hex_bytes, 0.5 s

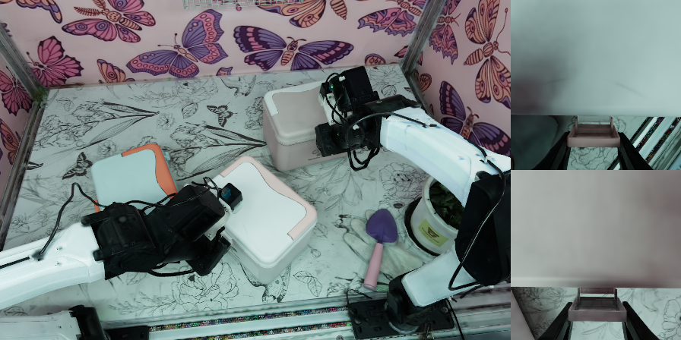R 167 644 508, -15 86 48, 96 0 29, 43. L -73 641 267, 36 85 37, 72 0 -70, 43. Camera 782, 0 83 56, 100 0 0

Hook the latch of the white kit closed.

8597F67B48083FC7F3AB98788027C38013B37F6AA5
